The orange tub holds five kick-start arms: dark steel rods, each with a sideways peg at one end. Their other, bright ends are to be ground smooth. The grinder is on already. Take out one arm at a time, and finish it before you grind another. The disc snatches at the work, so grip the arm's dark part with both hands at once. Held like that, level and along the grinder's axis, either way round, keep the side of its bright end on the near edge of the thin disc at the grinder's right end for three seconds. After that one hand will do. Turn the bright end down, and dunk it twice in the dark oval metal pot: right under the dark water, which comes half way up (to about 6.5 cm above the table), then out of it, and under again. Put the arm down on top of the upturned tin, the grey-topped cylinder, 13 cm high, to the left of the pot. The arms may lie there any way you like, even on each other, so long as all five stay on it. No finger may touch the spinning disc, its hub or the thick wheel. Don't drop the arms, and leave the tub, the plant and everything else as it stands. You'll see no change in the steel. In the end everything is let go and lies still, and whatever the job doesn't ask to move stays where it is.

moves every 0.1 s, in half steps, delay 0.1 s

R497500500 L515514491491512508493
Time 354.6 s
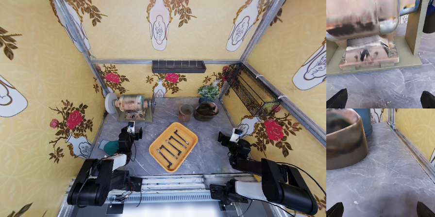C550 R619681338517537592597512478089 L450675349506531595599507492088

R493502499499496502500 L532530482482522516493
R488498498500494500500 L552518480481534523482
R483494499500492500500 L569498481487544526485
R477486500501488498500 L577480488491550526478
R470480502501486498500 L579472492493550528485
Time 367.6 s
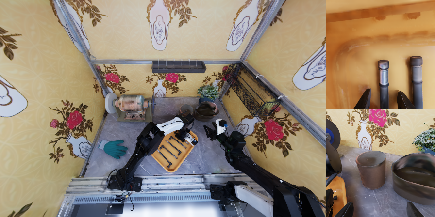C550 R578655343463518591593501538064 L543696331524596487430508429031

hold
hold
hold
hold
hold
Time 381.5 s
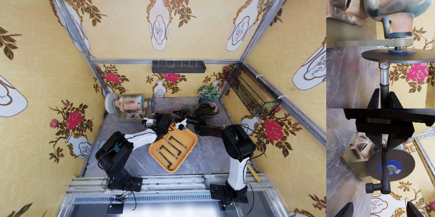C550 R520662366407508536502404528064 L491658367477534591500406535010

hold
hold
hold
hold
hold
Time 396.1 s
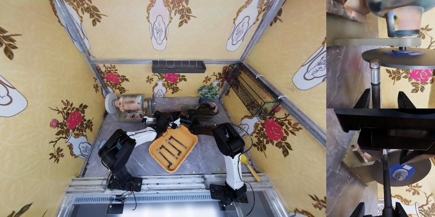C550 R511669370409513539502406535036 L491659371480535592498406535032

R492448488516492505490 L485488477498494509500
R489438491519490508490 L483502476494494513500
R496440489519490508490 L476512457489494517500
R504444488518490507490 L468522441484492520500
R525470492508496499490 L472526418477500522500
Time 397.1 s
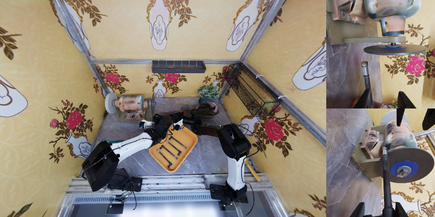C550 R517668366410522538493407537036 L490653355482539590505409541032

R592460495488526457490 L498550413448528532500
R573482495489522466490 L495546434455522527500
R572500494483522463490 L498542436456522526500
R577502498482524459490 L500540430453524526500
R567496500485520465490 L499536438461522523500
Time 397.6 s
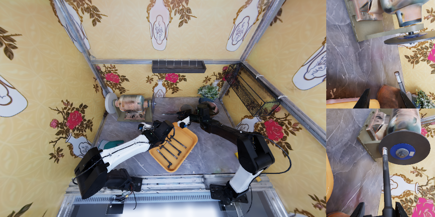C550 R531661365423542547478412543036 L492656344489556582522421557032

R573466502492522465490 L497534433458522523500
R577456501492522462490 L495538427454524525500
R565466499491518470490 L496536438460520524500
R574464498491520467490 L496536432457522524500
R580468493489524463490 L492540427453522526500
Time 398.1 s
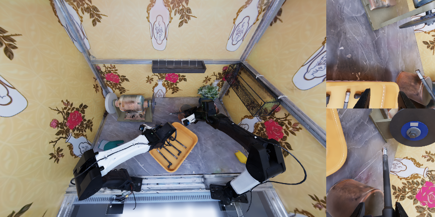C550 R543654365438557554467419549036 L494658335494569572535434566032

R566476495490520468490 L490538436459520526500
R572466497492522465490 L490540430456522529500
R581462499492522462490 L491546423451524532500
R570468500494520469490 L489544434458520530500
R581470504491522467490 L493544430455522530500
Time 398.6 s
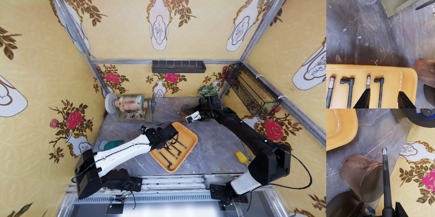C550 R554647365458570558458429556036 L497659326497581559547449572032

R589478505487524461490 L491546423451522532500
R573484505490520468490 L490540436456520529500
R579494510488522464490 L489544432455520530500
R586512508480526461490 L487550427451522532500
R572516507481520466490 L485544436458520530500
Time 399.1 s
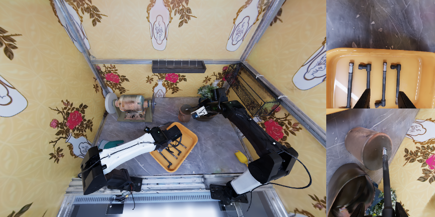C550 R566640367479577560452438563036 L500663317496590543558467574032

R582506510483524463490 L486550437456518532500
R590502506482526459490 L484554438455518533500
R573504508484520466490 L483546448463514529500
R582504507483522463490 L479544452467512528500
R591504502480526458490 L476536457470510527500
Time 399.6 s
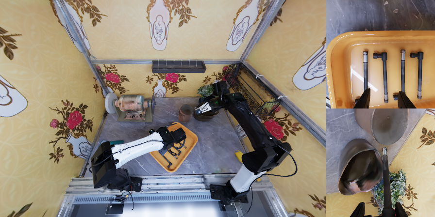C550 R578636369500581558450450571036 L503669311492595529566484573032

R589492526489526460490 L476530463474508525500
R584484545496526463490 L474524469477506522500
R567492539497520472490 L471518472482506519500
R553530536494514479490 L472514474485504519500
R546568532488510483490 L470514476485504519500
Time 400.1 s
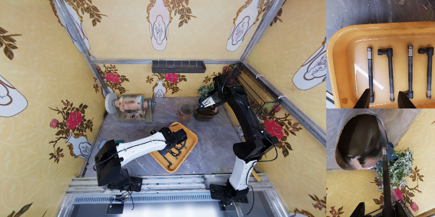C550 R589630377520578559451456575036 L504671310490596525568489572032

R539574529489508486490 L470514476485504519500
R533592535486506489490 L474512479486504517500
R529600534486506489490 L478510482489502514500
R528606535486504491490 L483504489492500509500
R526590529488504493490 L489500494
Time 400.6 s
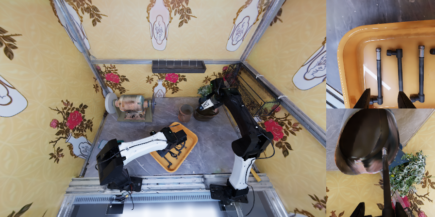C550 R592644381524581553451463579036 L501673307483597519570498571032

R527592527488504493490 L496498499
R527594524485504493490
R525608523482504493490
R523594516484502495490
R521582509485502493490
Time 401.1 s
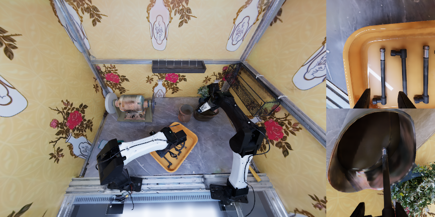C550 R594658385526584547451469581036 L500673307482597518570500571032

R521562506487502494490
R518546507491502495490
R517540504491504495490
R518528478481504495490
R521522452472504493490
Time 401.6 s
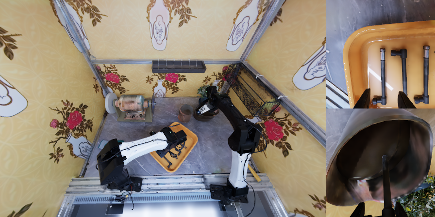C550 R595662385526585546451471582036 L500673307482597518570500571032

R519492451475504493490
R520466460482504493490
R517446473491504495490
R516452477494504495490
R516476474491504495490
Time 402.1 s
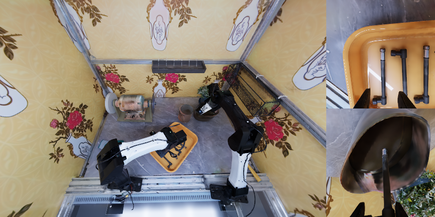C550 R595653381526586543450474583036 L500673307482597518570500571032

R516486477489502494490
R514486483491502495490
R515478491497504495490
R514486496497504495490
R513500493494504495490
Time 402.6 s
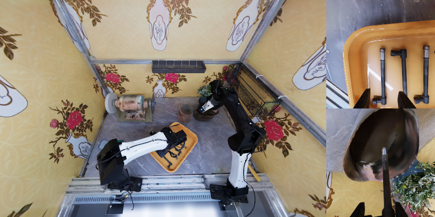C550 R595647380526586545451472582036 L500673307482597518570500571032

R513504493493504497490
R514506496494504495490
R513504497494504495490
R513512497491502495490
R514516496491504495490
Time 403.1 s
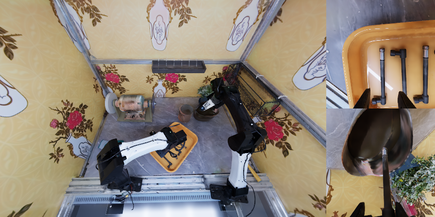C550 R595643380526585547451470582036 L500673307482597518570500571032

R514524496489504494490
R514528496489504494490
R514528496489504494490
R514528496489504494490
R513526497491502495490
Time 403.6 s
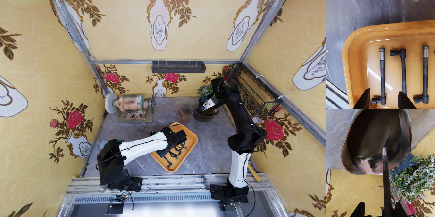C550 R596644380526585545451471582036 L500673307482597518570500571032

R511516496493502497490
R510506498
R507500498
R503496500
R500492500
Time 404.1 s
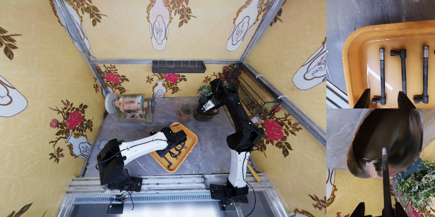C550 R597647380528586542451475584036 L500673307482597518570500571032

R499494502
R499494502
hold
hold
hold
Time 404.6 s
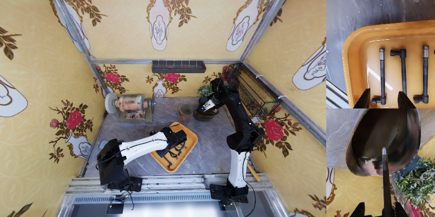C550 R597645380528586543451474583036 L500673307482597518570500571032

hold
hold
hold
hold
hold
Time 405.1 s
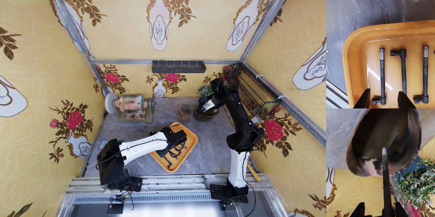C550 R597646380528586542451475584036 L500673307482597518570500571032

hold
hold
hold
hold
hold
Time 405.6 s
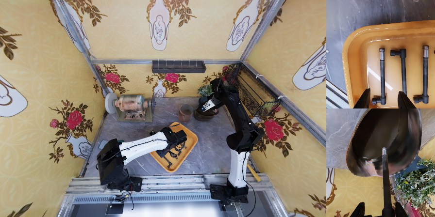C550 R597646380528586542451475584036 L500673307482597518570500571032

hold
hold
hold
hold
hold
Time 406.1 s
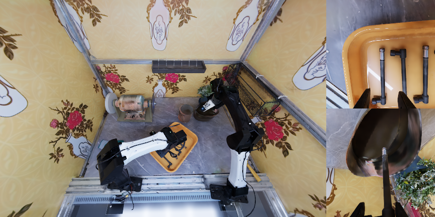C550 R597646380528586542451475584036 L500673307482597518570500571032

hold
hold
hold
hold
hold
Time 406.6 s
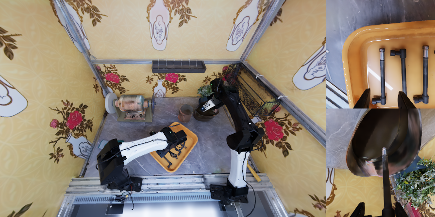C550 R597646380528586542451475584036 L500673307482597518570500571032

hold
hold
hold
hold
hold
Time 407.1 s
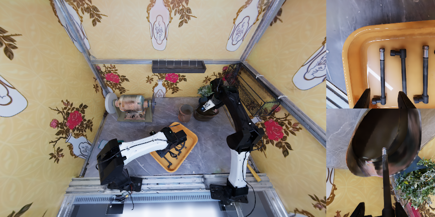C550 R597646380528586542451475583036 L500673307482597518570500571032

hold
hold
hold
hold
R497514526510498500490
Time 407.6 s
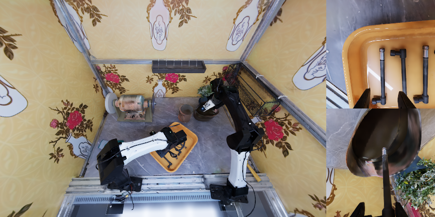C550 R597646380528586542451475583036 L500673307482597518570500571032

R492528551519496502490
R492556548514496501490
R495560535509496502490
R497558523504496501490
R499536517507498501490
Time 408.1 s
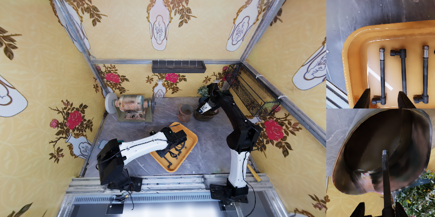C550 R596660385527587542449475583036 L500673307482597518570500571032

R501536511504498501490
R501538506500500500490
R497524503502502504490
R493514502502504510490
R496498492505510519490
